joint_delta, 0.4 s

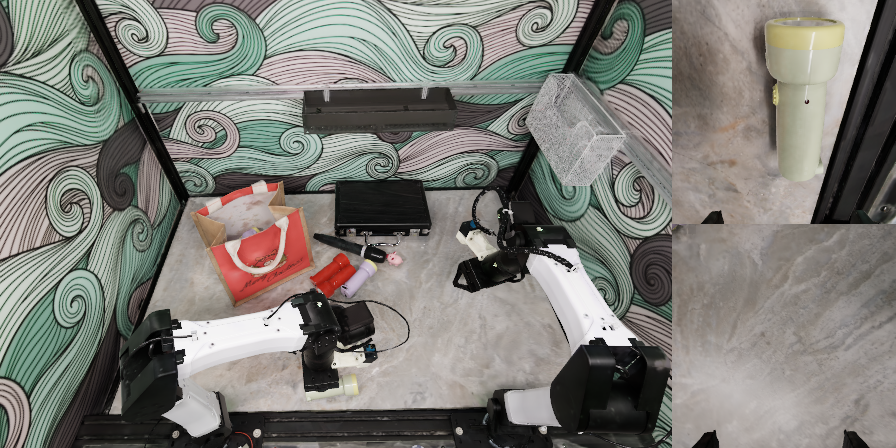R joints -3 78 68 -65 -18 -20, 279 -264 169, 28 29 -92, 37 -91 -18, 58. L joints -67 88 66 -72 0 15, 96 79 103, -1 5 -100, -99 -14 0, 59. Camera -161 25 879, 66 2 -75, -1 -100 -3

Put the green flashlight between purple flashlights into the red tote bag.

R500500500500500500501 L481495491527503514501
